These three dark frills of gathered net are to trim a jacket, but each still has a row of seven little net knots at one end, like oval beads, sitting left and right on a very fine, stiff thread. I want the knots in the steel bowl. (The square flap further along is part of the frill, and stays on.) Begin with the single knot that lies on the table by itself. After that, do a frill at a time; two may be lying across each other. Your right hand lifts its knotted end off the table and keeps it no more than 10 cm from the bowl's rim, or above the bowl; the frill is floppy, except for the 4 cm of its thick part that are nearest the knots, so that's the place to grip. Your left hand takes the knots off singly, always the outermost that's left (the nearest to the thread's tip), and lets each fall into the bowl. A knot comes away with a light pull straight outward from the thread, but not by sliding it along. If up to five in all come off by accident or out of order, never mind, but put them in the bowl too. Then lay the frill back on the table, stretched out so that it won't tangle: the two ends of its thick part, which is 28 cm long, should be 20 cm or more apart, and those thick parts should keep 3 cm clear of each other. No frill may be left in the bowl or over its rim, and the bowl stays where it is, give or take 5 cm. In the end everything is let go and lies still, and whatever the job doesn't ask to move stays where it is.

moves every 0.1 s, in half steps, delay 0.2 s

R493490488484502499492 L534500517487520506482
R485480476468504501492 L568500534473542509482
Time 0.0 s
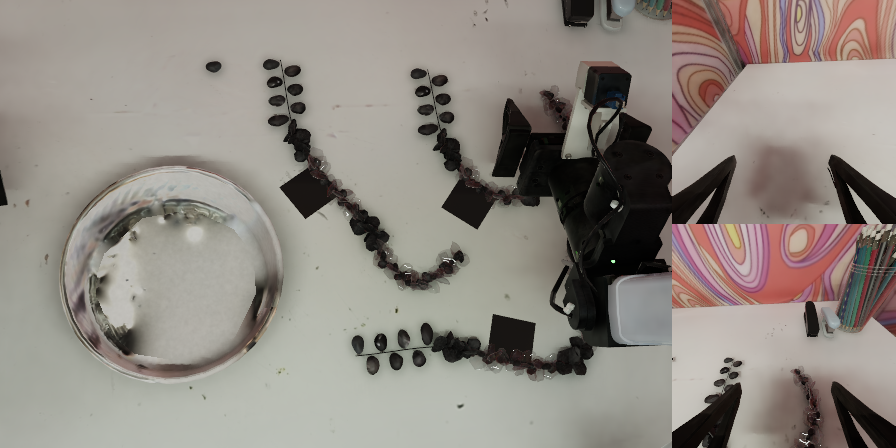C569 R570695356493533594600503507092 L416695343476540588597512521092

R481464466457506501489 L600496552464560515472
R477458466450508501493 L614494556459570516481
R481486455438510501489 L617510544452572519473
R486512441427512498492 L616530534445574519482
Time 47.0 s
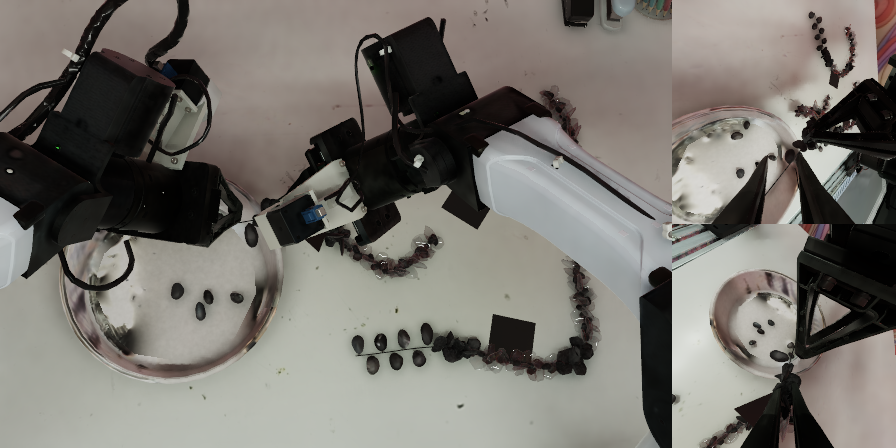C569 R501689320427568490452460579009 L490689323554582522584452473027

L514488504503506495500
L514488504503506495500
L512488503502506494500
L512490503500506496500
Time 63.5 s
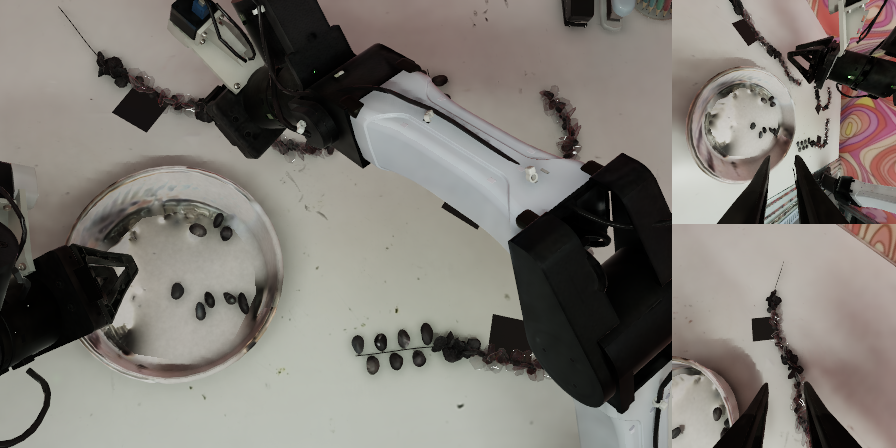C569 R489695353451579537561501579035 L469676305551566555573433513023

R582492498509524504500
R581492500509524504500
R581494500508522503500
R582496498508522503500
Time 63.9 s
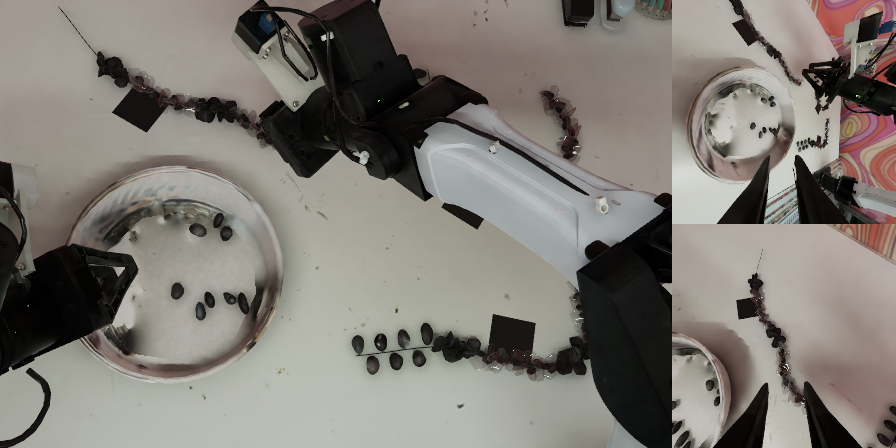C569 R503695349454578543569501573035 L469676305551566555573433513023

R583498496508522503500
R585502493508522503500
R584502495506522502500
R584504495506522502500
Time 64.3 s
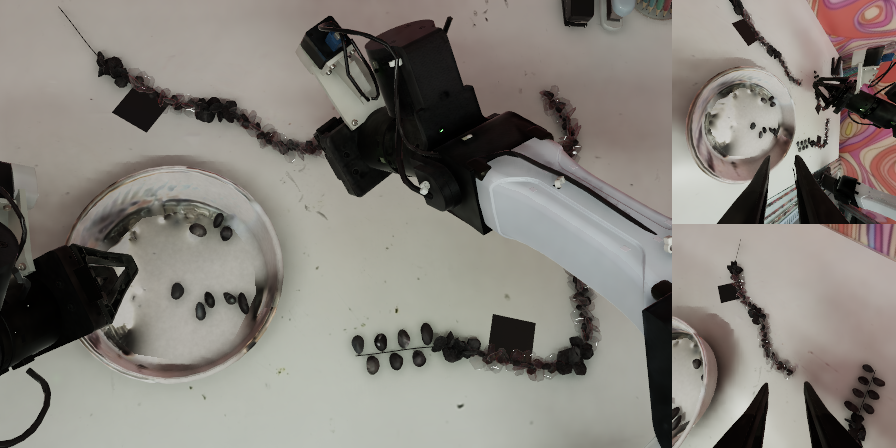C569 R517694346458578548575500566035 L469676305551566555573433513023

R583504494506522502500
R585508490506522502500
R585508490506522502500
R581508493504520500500
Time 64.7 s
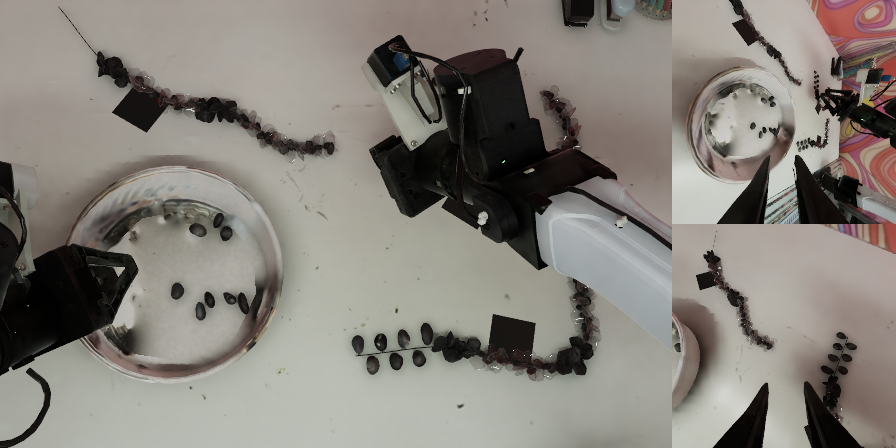C569 R531695342463577552582500558035 L469676305551566555573433513023

R555504500504514500500
R545504500504510500500
R537506498504508500500
R537510495503508499500
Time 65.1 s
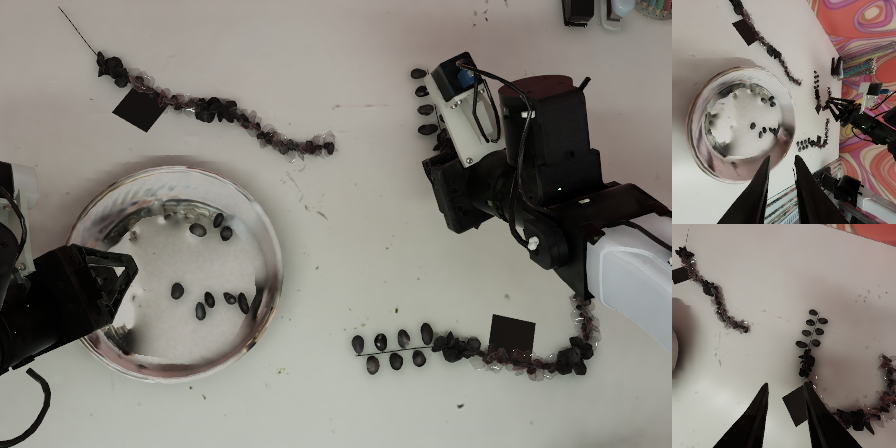C569 R542695340468576556587500550035 L469676305551566555573433513023

R534508498503506499500
R526506500504504500500
R523506501
R519506500503502499500
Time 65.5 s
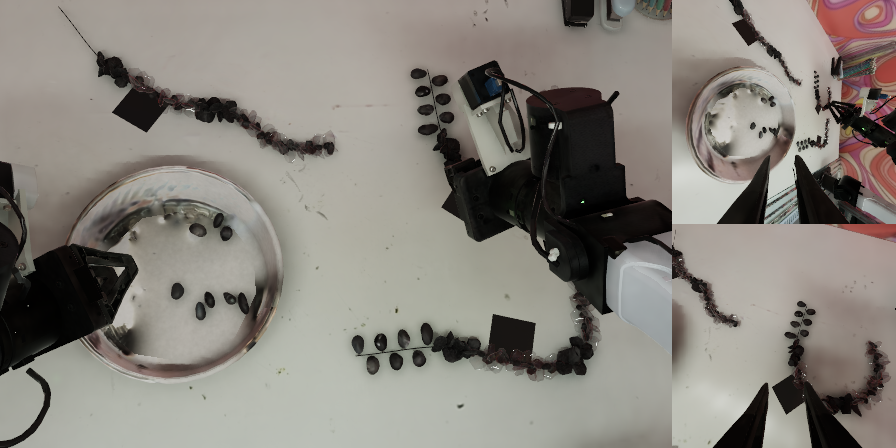C569 R547696338470576557589500546035 L469676305551566555573433513023

R517504504
R516506501503502499500
R517508499
R512508500
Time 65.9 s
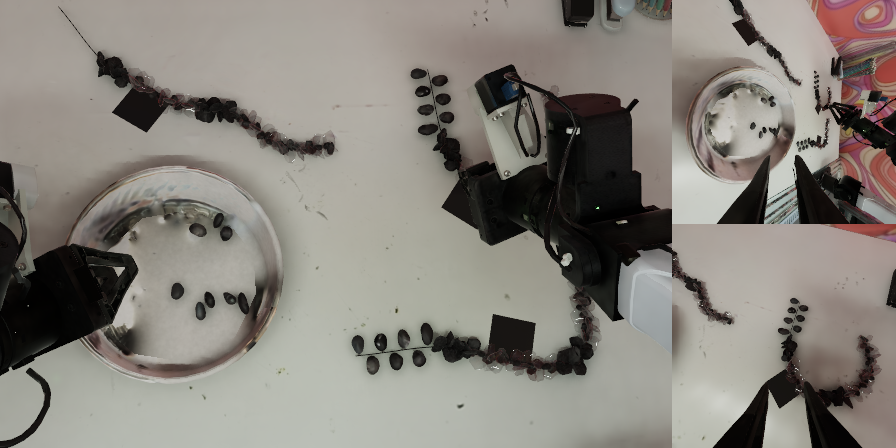C569 R550696338471576558590500544035 L469676305551566555573433513023

R507506504
R502506504
R502506504
R502506504
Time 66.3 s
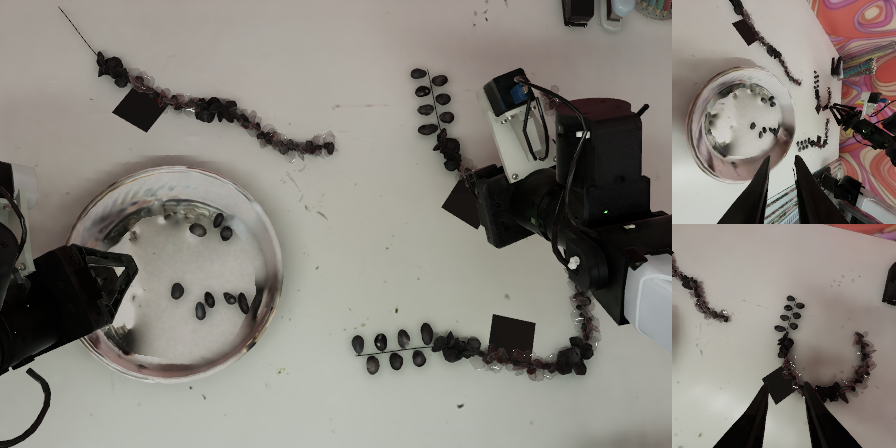C569 R551696337471576559590500544035 L469676305551566555573433513023

R502506504
R502506504
R502506504
R500504504
R499506502
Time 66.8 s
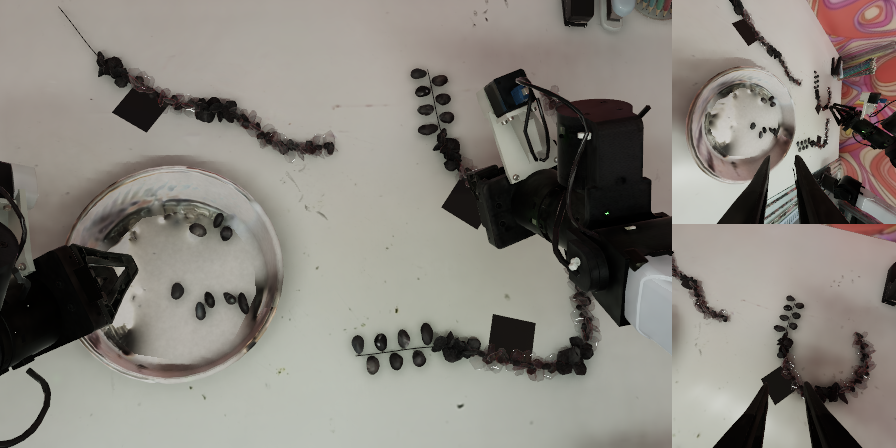C569 R552696337471575559590499544035 L469676305551566555573433513023

R500506500
R500506500
R498506499
hold
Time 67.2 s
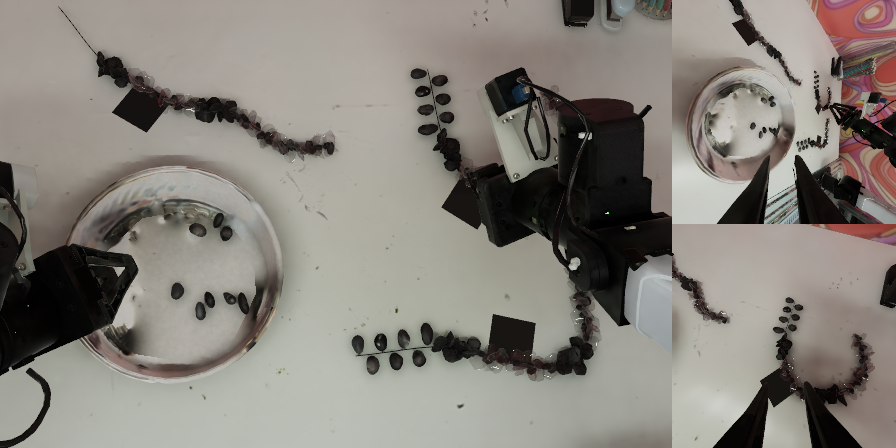C569 R552696338471575559590499544035 L469676305551566555573433513023

hold
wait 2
R493520519
R485536535
R481544545
